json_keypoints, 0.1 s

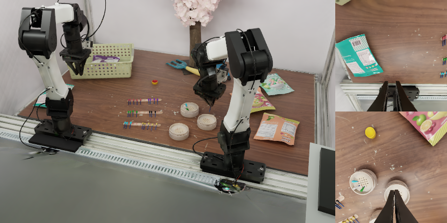R 246 -177 80, 32 -5 -94, -30 -95 -5, 5. L 212 343 141, 4 0 -100, -1 -100 0, 15. Camera -916 -390 828, 79 26 -56, 31 -95 0
{"right": {"points": [206.9, -170.8, 192.9, 249.5, -165.4, 80.2, 242.1, -188.8, 79.0]}, "left": {"points": [207.3, 342.7, 261.4, 212.3, 325.3, 141.4, 212.5, 360.4, 141.5]}}

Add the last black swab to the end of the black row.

{"right": {"points": [209.2, -141.2, 219.0, 243.0, -130.6, 103.8, 238.5, -153.4, 102.7]}, "left": {"points": [207.3, 342.8, 261.4, 212.2, 324.7, 141.5, 212.5, 360.9, 141.5]}}
